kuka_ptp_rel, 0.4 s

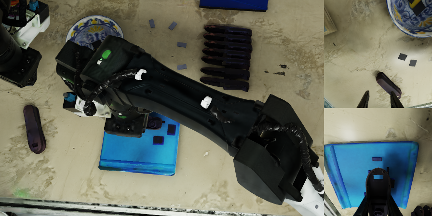R joints 60 137 127 -82 2 -22, 234 88 69, -1 -5 -100, 99 -14 -1, 27. L joints -1 97 77 -69 0 24, 310 297 107, 0 0 -100, -42 -91 0, 28. Camera 3 2 860, 31 4 -95, 1 -100 -4

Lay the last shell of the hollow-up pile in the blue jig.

R: PTP_REL {A1 0.11, A2 -0.56, A3 -1.36, A4 1.04, A5 0.24, A6 0.37}
R: GRIP(0.0)
L: GRIP(27.8)
